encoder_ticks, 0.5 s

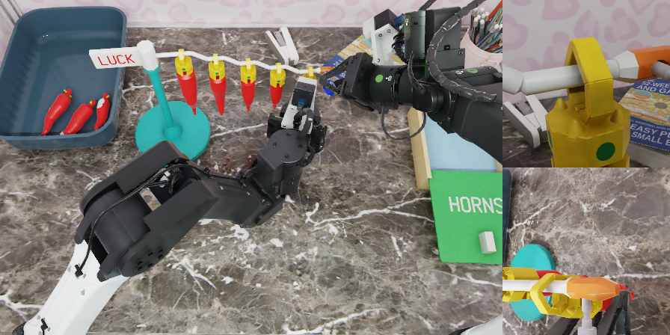R joints 11 97 72 -19 -29 30, 438 -131 178, 51 61 -60, 11 -74 -66, 25. L joints -51 137 76 62 -35 1, 457 -94 116, 96 -27 0, -27 -96 0, 21. Camera -2 3 716, 46 1 -89, 1 -100 0
2170,3153,2869,1836,1718,2391,25,1470,3602,2908,2759,1653,2061,21

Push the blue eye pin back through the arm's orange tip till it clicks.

2162,3175,2893,1840,1697,2368,0,1458,3593,2898,2756,1647,2061,0
